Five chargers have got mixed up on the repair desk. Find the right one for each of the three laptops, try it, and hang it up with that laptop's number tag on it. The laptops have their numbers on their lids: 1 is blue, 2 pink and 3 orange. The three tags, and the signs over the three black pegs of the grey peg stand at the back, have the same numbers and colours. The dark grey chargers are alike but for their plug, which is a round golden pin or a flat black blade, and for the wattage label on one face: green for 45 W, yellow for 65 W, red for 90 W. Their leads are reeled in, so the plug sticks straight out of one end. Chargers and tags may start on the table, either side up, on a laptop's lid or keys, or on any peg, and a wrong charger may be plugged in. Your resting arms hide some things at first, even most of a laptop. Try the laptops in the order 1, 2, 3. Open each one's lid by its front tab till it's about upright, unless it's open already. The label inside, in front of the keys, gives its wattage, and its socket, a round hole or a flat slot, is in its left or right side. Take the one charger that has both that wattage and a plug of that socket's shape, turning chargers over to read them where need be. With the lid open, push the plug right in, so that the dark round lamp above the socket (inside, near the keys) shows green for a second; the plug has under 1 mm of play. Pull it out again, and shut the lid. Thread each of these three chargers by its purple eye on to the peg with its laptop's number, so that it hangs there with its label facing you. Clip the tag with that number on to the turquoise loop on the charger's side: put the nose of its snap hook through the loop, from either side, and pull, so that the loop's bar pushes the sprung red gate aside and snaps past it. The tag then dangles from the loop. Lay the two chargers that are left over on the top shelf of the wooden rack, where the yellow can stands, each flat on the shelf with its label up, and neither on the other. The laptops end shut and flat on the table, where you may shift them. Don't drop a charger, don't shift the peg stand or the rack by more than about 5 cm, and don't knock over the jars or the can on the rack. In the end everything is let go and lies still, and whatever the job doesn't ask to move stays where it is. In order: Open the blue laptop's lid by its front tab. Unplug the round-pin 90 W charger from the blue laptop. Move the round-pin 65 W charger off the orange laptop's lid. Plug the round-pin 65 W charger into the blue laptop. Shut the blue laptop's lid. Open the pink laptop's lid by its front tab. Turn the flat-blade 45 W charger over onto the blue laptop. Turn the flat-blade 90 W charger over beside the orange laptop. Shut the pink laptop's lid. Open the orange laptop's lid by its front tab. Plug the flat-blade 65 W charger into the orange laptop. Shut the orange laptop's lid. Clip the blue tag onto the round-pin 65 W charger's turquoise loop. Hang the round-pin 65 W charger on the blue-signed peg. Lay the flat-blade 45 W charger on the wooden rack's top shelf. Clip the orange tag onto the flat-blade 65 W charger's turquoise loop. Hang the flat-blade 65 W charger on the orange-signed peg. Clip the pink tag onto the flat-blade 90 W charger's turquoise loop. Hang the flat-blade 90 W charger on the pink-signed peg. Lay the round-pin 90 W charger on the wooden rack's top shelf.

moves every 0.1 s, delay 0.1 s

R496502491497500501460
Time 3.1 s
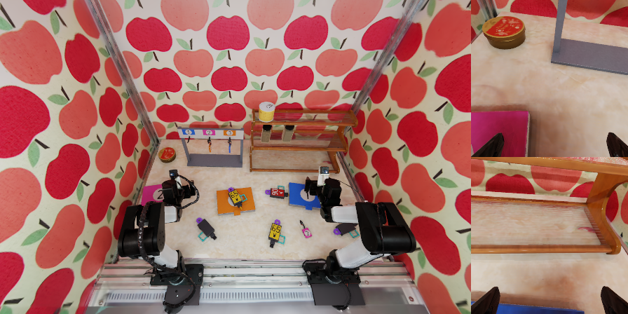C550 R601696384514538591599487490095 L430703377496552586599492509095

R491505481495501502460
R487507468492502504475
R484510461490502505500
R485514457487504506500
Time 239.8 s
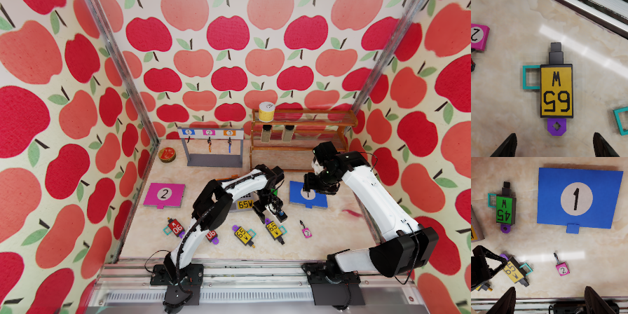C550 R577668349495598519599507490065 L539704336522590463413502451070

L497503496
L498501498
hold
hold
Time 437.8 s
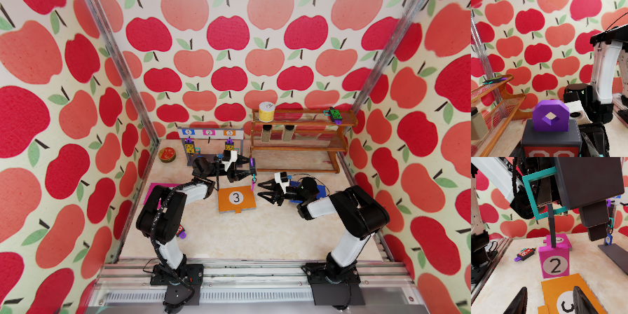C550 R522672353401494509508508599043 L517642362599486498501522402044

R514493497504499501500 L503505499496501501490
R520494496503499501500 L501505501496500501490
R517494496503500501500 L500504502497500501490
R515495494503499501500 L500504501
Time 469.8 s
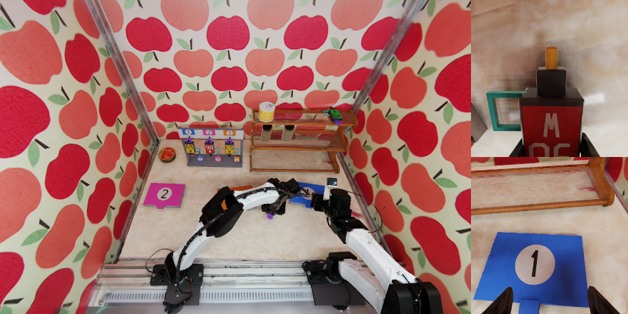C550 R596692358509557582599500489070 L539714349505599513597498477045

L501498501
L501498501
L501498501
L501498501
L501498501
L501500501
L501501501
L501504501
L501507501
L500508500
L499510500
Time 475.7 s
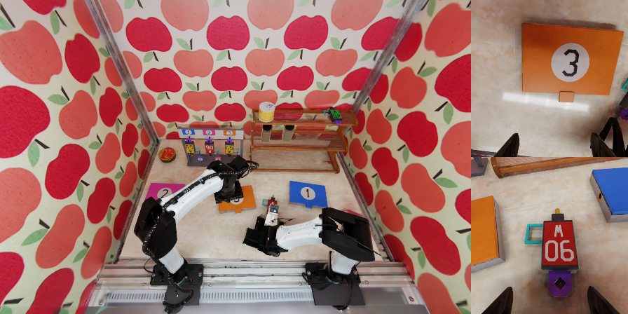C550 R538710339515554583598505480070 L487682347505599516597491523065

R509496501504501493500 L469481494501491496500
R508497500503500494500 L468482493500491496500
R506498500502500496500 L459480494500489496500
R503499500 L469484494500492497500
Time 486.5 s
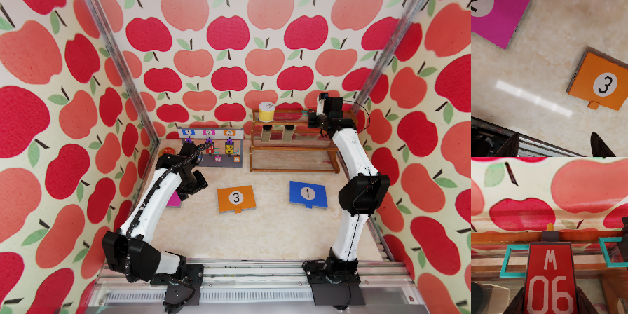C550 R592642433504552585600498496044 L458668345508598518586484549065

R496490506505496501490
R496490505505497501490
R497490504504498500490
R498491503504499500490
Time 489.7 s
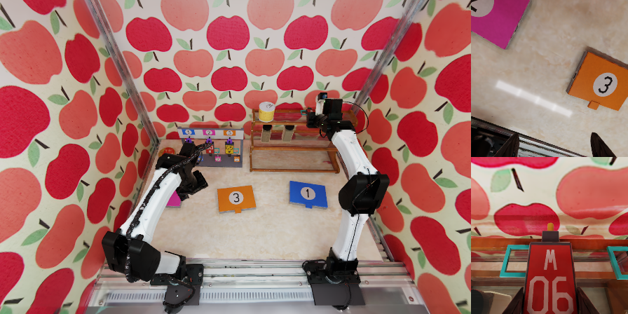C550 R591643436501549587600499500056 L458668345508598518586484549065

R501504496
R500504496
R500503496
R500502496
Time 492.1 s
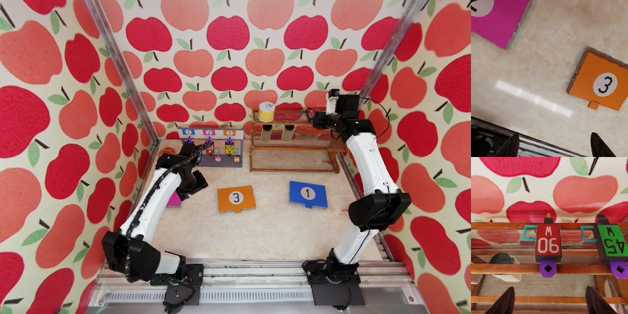C550 R591628417501551586600499499067 L458668345508598518586484549065

R497500506
R499500506
R500500506
R500500506
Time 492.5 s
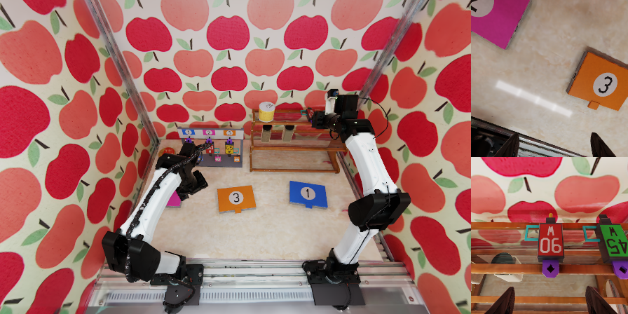C550 R590629417501551586600499499067 L458668345508598518586484549065

R500498504
R500496502
R500495500
R500496500
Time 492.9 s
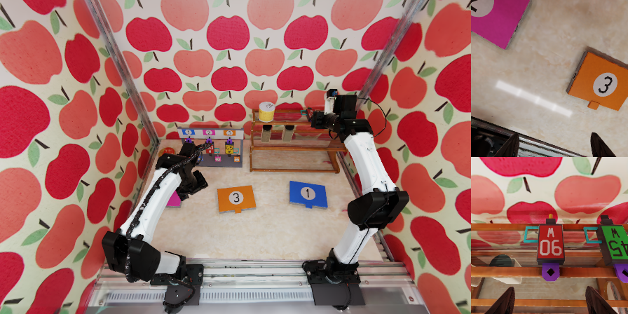C550 R590629418501550586600499499067 L458668345508598518586484549065

hold
hold
hold
hold
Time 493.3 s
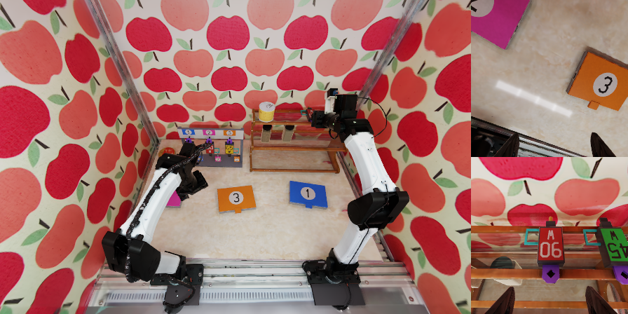C550 R590628418501550587600499499067 L458668345508598518586484549065

hold
hold
hold
hold
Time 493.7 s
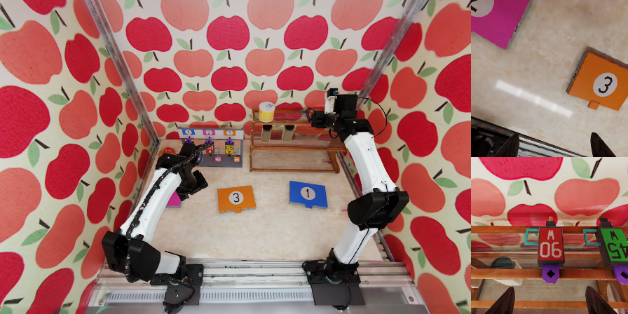C550 R590628418501550587600499499067 L458668345508598518586484549065

hold
hold
hold
hold
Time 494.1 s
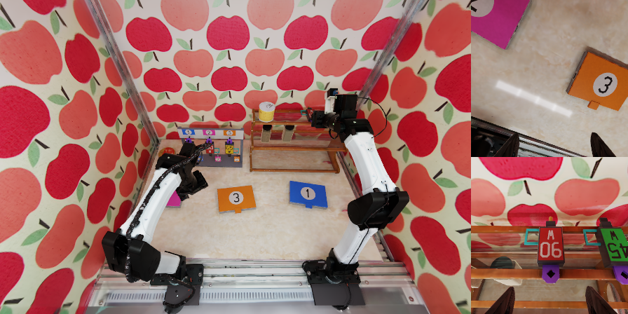C550 R590628418501550587600499499067 L458668345508598518586484549065

hold
hold
hold
hold
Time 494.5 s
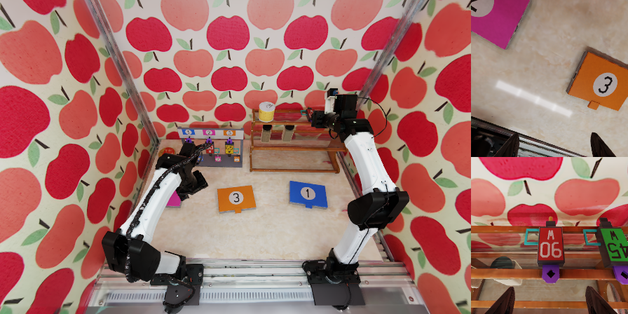C550 R590628418501550587600499499067 L458668345508598518586484549065

done
